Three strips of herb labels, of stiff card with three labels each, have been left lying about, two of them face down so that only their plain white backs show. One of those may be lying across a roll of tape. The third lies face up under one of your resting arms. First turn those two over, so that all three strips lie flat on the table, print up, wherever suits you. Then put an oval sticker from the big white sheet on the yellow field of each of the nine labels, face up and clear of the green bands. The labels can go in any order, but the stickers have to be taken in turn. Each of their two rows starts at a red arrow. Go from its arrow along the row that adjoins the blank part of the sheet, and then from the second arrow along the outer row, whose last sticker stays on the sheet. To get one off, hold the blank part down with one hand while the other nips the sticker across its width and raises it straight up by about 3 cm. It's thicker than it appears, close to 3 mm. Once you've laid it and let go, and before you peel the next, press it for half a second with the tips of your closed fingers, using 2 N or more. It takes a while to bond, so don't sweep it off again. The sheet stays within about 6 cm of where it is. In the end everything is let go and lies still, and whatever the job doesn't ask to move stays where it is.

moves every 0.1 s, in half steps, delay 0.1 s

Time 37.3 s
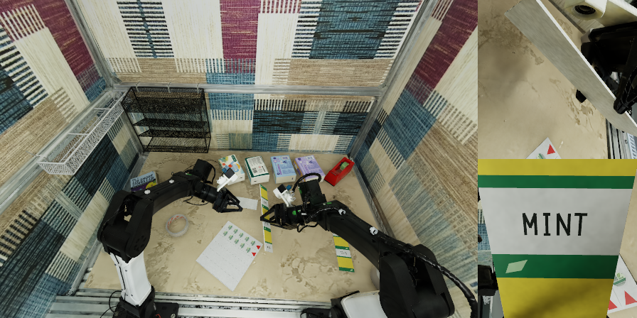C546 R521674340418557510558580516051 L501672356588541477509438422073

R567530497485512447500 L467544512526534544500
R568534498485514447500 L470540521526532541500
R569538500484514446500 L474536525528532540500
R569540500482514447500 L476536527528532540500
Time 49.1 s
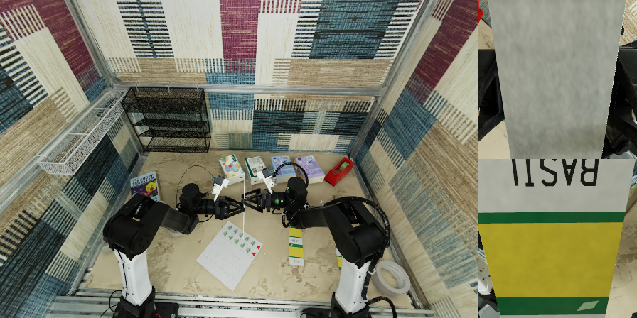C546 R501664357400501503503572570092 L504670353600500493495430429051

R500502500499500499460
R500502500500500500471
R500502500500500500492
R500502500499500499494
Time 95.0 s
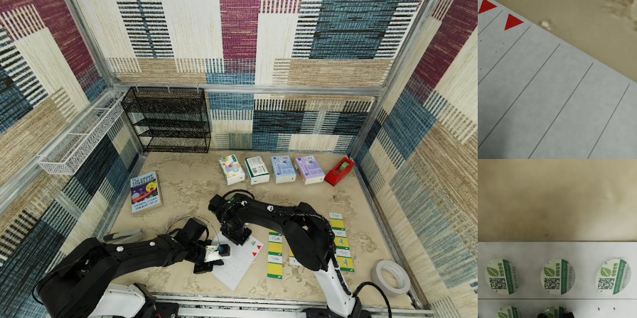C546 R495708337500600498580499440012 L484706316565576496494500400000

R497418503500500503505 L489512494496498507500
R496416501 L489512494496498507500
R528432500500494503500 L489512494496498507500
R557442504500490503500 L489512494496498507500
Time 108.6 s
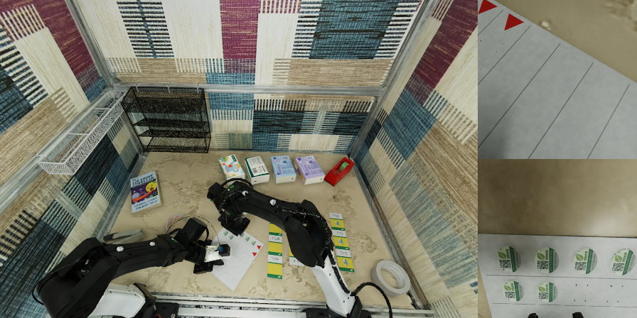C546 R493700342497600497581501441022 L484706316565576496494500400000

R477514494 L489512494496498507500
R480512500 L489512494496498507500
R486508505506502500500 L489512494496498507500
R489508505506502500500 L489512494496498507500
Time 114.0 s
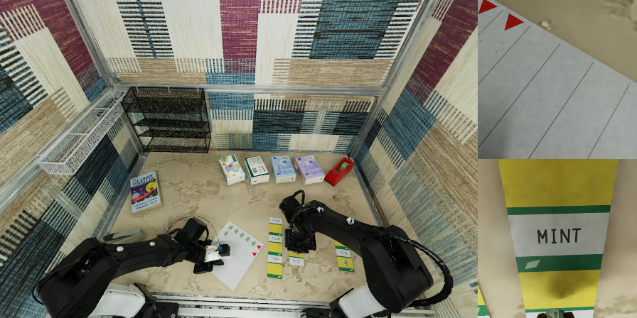C546 R551704324503600492599496484012 L484706316565576496494500400000

R504492516511496509500 L489512494496498507500
R498492516511496509500 L489512494496498507500
R497494514510496507500 L490512496496498507500
R496492513510498507500 L489510494496498507500
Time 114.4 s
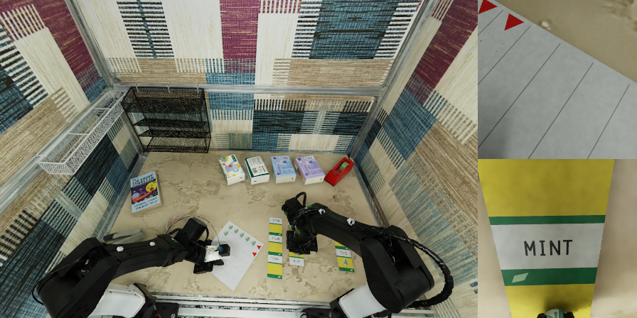C546 R552706324502600493599497485012 L484706316565576496494500400000

R497494511508498506500 L489512494496498507500
R497498511507498507500 L490510496496498507500
R498494510506498506500 L490510496497498506500
R498490510506498506500 L490510496497498506500
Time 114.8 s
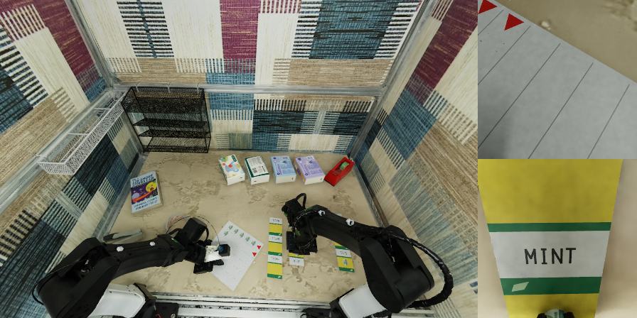C546 R552707324502600494599497485012 L484706316565576496494500400000

R498490510506498506500 L490510496497498506500
R498490510506498506500 L489512494496498507500
R498490510506498506500 L489512494496498507500
R498490510506498506500 L489512494496498507500
R498490510506498506500 L489512494496498507500
R498490510506500503500 L489512494496498507500
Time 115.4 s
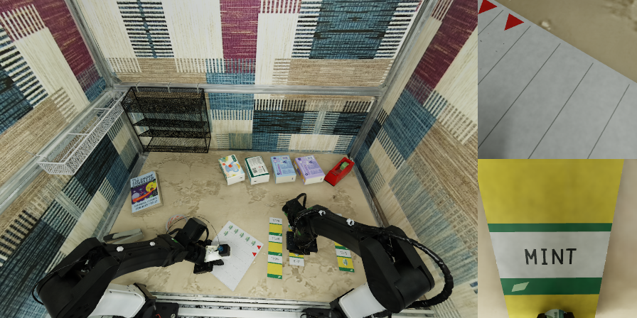C546 R552707325501600495599498486012 L484706316565576496494500400000

R497492508 L489512494496498507500
R499492501 L489512494496498507500
R499494499 L489512494496498507500
R499494499 L489512494496498507500
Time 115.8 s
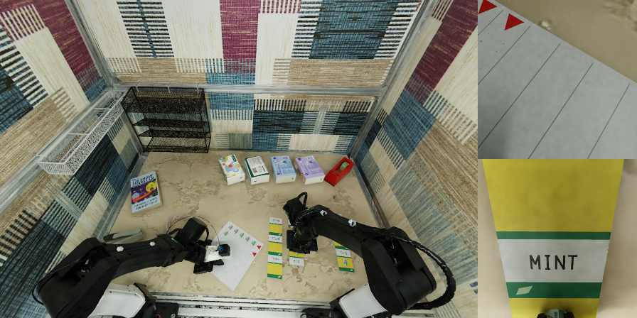C546 R552707326500600497599500486012 L484706316565576496494500400000

L489512494496498507500
L489512494496498507500
L489512494496498507500
L489512494496498507500
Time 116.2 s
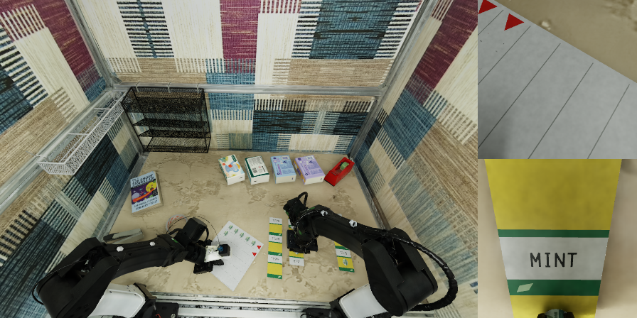C546 R552706326500600497599500486012 L484706316565576496494500400000

L489512494496498507500
L489512494496498507500
R499498504 L489512494496498507500
R498502507501500501514 L489512494496498507500
R500508506501500501512 L489512494496498507500
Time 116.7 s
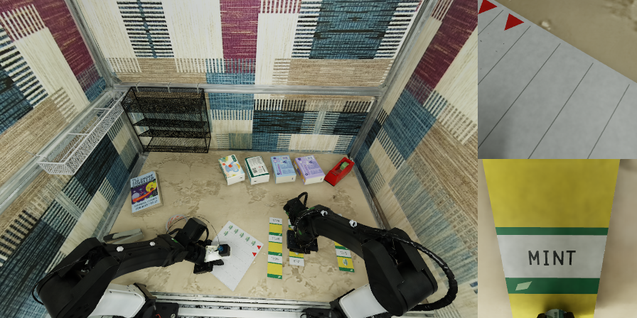C546 R552706326500600497599500486014 L484706316565576496494500400000

R499480504500500500507 L489512494496498507500
R500450503 L489512494496498507500
R500452503 L489512494496498507500
R501470499 L489512494496498507500
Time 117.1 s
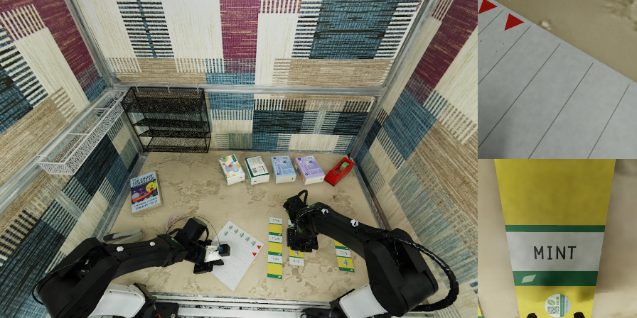C546 R552703327499600497599500486024 L484706316565576496494500400000

R504502487 L489512494496498507500
R506520486494500497500 L489512494496498507500
R504530490 L489512494496498507500
R504538490 L489512494496498507500
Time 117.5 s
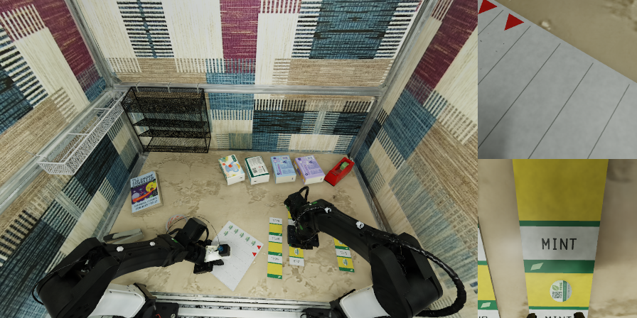C546 R552700327499600498599501486024 L484706316565576496494500400000

R504538490 L489512494496498507500
R504536493496500499476 L489512494496498507500
R503534494497500500476 L489512494496498507500
R503534492497500500492 L489512494496498507500
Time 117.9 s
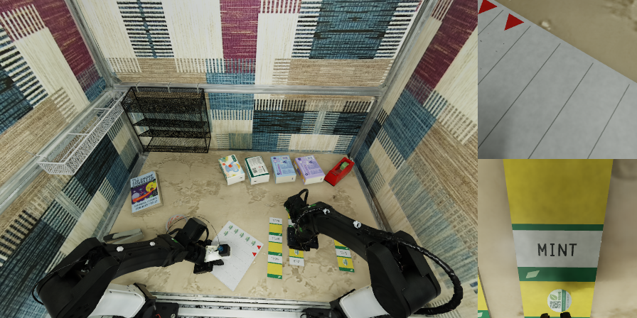C546 R552703327499600498599501486004 L484706316565576496494500400000

R504536490 L489512494496498507500
R504536490 L489512494496498507500
R503530492 L489512494496498507500
R503526492 L489512494496498507500
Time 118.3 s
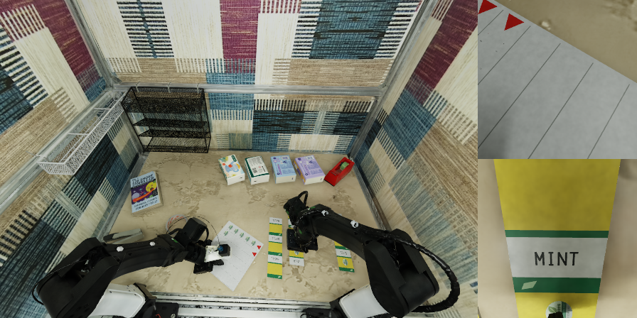C546 R552706326499600498599501486000 L484706316565576496494500400000

R503520492 L489512494496498507500
R504520490 L489512494496498507500
R504518490 L489512494496498507500
R506518489 L489512494496498507500
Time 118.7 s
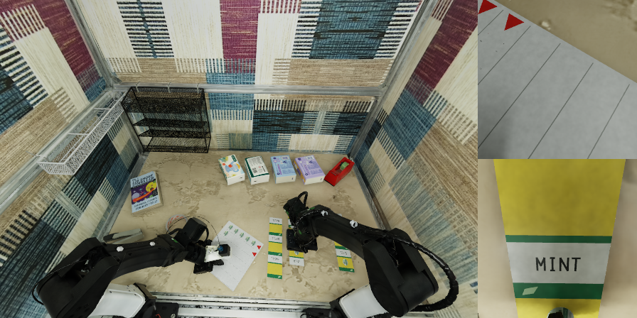C546 R552706327499600499599501486000 L484706316565576496494500400000

R504514490 L489512494496498507500
R503514492 L489512494496498507500
R503512492 L489512494496498507500
R503512492 L489512494496498507500
R503512492 L489512494496498507500
R503512492 L489512494496498507500
R503512492 L489512494496498507500
R503512492 L489512494496498507500
R503512492 L489512494496498507500
R503512492 L489512494496498507500
R503512492 L489512494496498507500
R501484496 L489512494496498507500
R500456500 L489512494496498507500
R500434500 L489512494496498507500
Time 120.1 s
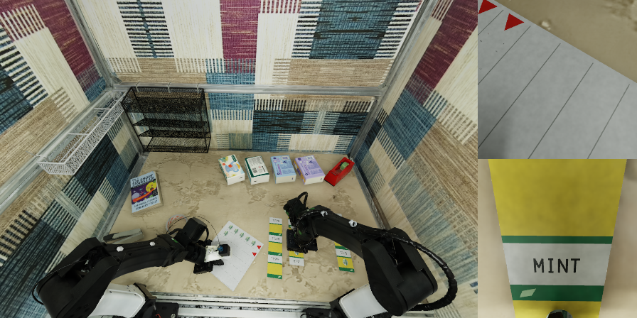C546 R552707326499600498599501486000 L484706316565576496494500400000

R499416504 L489512494496498507500
R474432508501506501523 L489512494496498507500
R450454509500512500523 L489512494496498507500
R432476510499518499516 L489512494496498507500
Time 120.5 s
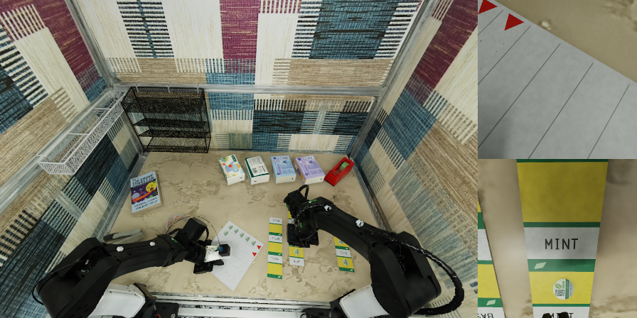C546 R550698328499600498599501484014 L484706316565576496494500400000

R419488514499522499500 L489512494496498507500
R421490519499526499500 L489512494496498507500
R422486523501530499500 L489512494496498507500
R420486524503530500500 L489512494496498507500
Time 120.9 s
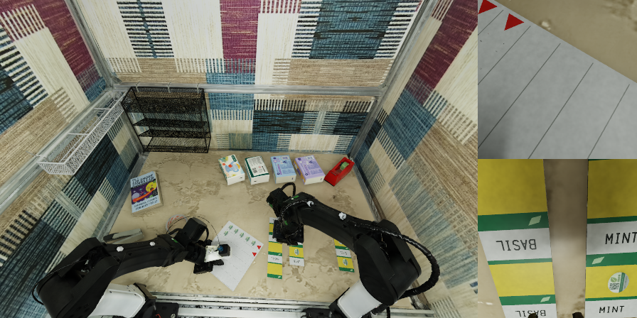C546 R538697330499600497597500477022 L484706316565576496494500400000

R420488521503530500500 L489512494496498507500
R420488521501528499500 L489512494496498507500
R420490521501528499500 L489512494496498507500
R420490521501526499500 L489512494496498507500
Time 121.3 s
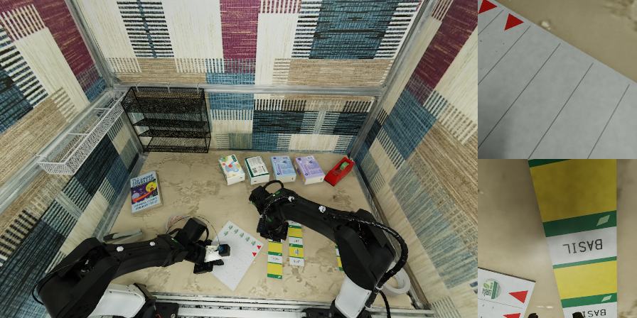C546 R525697334499600497594500466022 L484706316565576496494500400000

R423490519501526499500 L489512494496498507500
R423490519500526497500 L489512494496498507500
R422492517500526497500 L489512494496498507500
R423492516500524497500 L489512494496498507500
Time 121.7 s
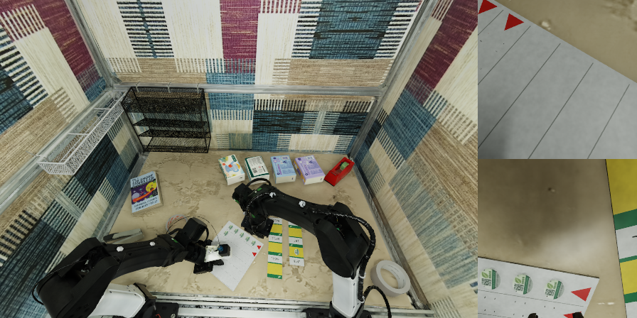C546 R512697339498600498590501456022 L484706316565576496494500400000

R426494513500524497500 L489512494496498507500
R426494513499524496500 L489512494496498507500
R426494513499524496500 L489512494496498507500
R426498513499520496500 L489512494496498507500
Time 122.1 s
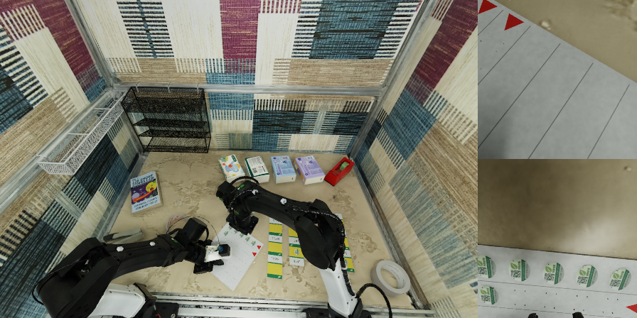C546 R499698343497600499585502447022 L484706316565576496494500400000

R431500509499516496500 L489512494496498507500
R456498501497512494500 L489512494496498507500
R469510497497508494500 L489512494496498507500
R477520494496506493500 L489512494496498507500
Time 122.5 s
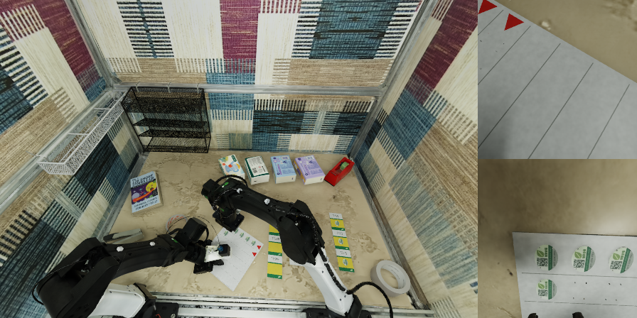C546 R487699346496600499581502441022 L484706316565576496494500400000

R473526498497502494500 L489512494496498507500
R479530495 L489512494496498507500
R489526491 L489512494496498507500
R494514494 L489512494496498507500
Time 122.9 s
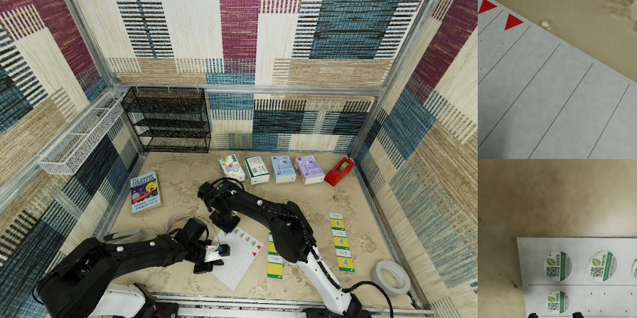C546 R485703346499600497580500440022 L484706316565576496494500400000

R497516494 L489512494496498507500
R499520493 L489512494496498507500
R499518493 L489512494496498507500
R499518493 L489512494496498507500
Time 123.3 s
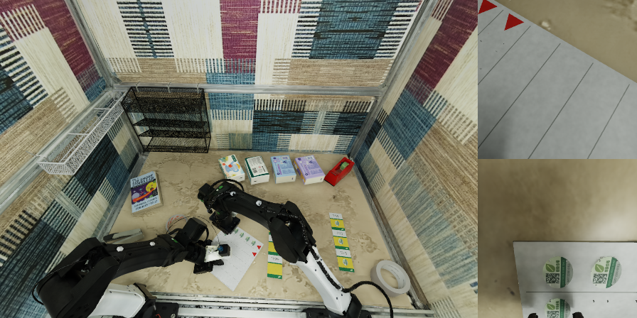C546 R485705346499600497580500440022 L484706316565576496494500400000

R499520493 L489512494496498507500
R500524492 L489512494496498507500
R499518493 L489512494496498507500
R497510494 L489512494496498507500
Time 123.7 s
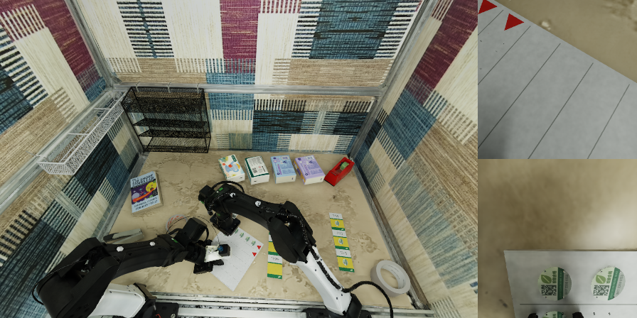C546 R485708346499600497580499440022 L484706316565576496494500400000

R497510494 L489512494496498507500
R497510494 L489512494496498507500
R497510494 L489512494496498507500
R497510494 L489512494496498507500
R497510494 L489512494496498507500
R497508494 L489512494496498507500
R497508494 L489512494496498507500
R497508494 L489512494496498507500
